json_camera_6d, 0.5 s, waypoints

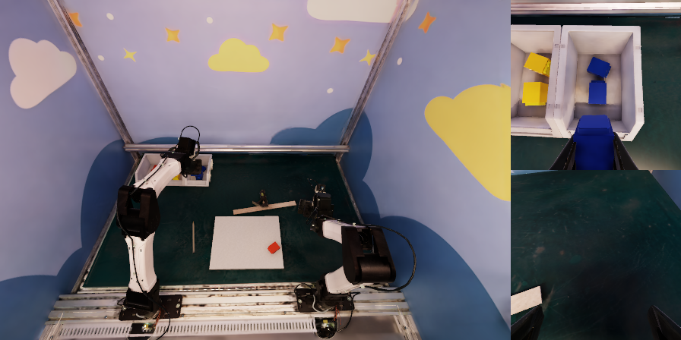R 267 160 983, 11 -16 98, 98 16 -8, 97. L -293 -5 1016, -7 12 99, 100 0 7, 31. Camera 891, 3 -67 -74
{"right": {"position": [0.267, 0.160, 0.983], "rotation": [0.148, -0.973, -0.175, 0.983, 0.165, -0.084], "gripper": 0.097}, "left": {"position": [-0.293, -0.005, 1.016], "rotation": [-0.009, -0.992, 0.124, 0.997, 0.000, 0.072], "gripper": 0.031}}

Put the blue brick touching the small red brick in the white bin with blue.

{"right": {"position": [0.267, 0.160, 0.983], "rotation": [0.149, -0.973, -0.175, 0.983, 0.166, -0.085], "gripper": 0.097}, "left": {"position": [-0.289, -0.021, 1.035], "rotation": [0.007, -0.999, 0.037, 1.000, 0.008, 0.028], "gripper": 0.026}}
